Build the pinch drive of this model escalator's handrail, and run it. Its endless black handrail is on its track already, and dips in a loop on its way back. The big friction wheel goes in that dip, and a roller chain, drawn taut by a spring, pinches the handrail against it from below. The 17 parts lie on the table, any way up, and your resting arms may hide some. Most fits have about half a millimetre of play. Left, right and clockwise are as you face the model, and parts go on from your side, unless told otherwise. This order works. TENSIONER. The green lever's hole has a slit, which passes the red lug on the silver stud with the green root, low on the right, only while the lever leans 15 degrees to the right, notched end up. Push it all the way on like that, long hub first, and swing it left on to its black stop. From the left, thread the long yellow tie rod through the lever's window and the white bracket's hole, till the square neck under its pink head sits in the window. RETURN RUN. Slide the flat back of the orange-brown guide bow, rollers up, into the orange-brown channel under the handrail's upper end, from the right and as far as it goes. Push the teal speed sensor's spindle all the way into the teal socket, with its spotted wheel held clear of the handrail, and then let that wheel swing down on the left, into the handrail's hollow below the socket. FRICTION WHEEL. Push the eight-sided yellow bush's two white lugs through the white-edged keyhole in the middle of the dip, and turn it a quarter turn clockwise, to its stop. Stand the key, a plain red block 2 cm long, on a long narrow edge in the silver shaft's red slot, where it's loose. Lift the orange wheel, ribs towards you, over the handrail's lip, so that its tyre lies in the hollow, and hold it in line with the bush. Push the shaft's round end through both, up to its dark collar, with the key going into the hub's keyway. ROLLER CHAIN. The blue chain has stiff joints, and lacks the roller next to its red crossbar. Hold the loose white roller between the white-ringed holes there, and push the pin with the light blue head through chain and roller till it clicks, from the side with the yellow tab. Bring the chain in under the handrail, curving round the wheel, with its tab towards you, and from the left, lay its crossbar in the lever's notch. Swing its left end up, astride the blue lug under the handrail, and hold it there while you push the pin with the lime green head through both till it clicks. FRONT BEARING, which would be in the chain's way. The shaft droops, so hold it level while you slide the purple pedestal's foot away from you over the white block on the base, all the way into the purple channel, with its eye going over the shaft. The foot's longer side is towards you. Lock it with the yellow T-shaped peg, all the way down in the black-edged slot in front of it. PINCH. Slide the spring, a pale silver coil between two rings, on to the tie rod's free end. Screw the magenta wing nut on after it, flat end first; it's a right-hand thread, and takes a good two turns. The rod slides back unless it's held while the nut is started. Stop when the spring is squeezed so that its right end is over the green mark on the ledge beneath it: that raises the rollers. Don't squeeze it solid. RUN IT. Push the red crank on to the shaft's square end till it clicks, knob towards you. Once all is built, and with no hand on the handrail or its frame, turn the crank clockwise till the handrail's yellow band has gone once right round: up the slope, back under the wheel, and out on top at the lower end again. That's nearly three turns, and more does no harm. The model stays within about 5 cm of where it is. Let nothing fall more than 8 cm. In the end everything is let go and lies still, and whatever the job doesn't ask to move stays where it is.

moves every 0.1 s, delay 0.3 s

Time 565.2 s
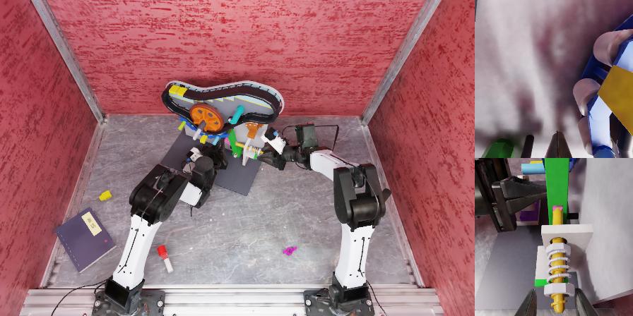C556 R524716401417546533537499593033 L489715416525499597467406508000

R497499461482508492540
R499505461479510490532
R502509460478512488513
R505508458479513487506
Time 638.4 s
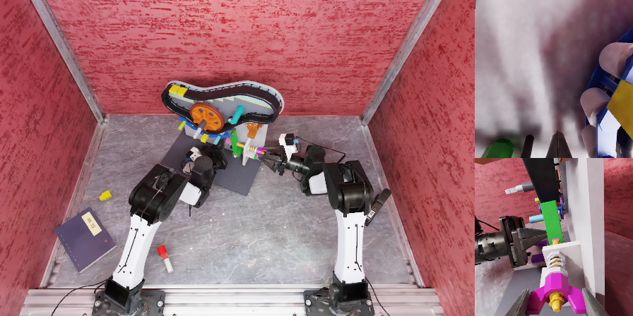C556 R526713401407497538537516592045 L489715416526499596468406508000

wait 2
R501501500501500500514
R500501499500500500510
R500501499500500500509
R499500499
R497500498
R497500498
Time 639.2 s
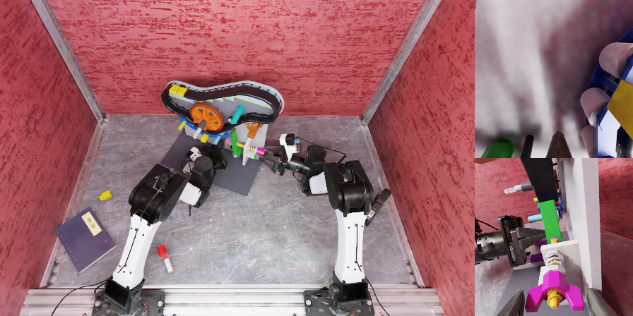C556 R527713402408497538537516591055 L489715416526499596468406508000

R497499499
R498500499
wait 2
R499500500518500493500
R499500500534500486500
R499500500549500480500
R499500500556500477500
R499500500560500475500
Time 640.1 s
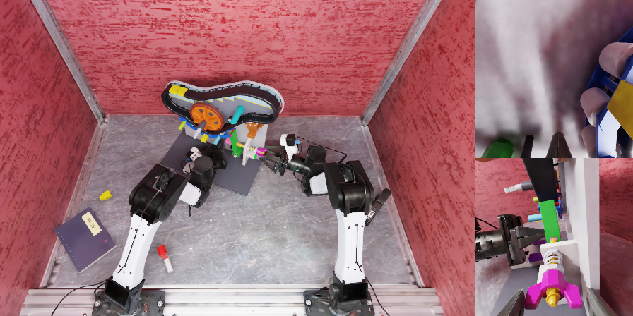C556 R527713401408497538538509592055 L489715416526499596468406508000

R499501500561500474500
R499501500562500474500
R499501500562500474500
R499501500545500481500
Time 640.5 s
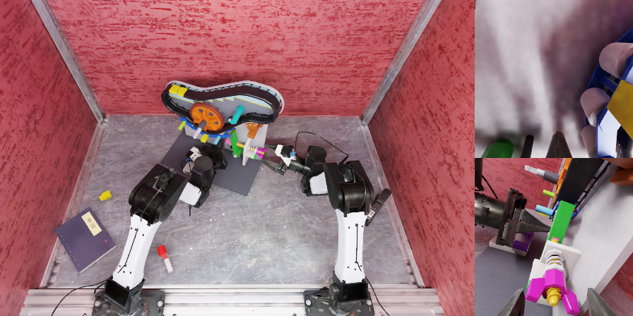C556 R527714401407497536533455583055 L489715416526499596468406508000

R499501500528500488500
R499501500514500493500
R499501500507500496500
R499501500503500498500
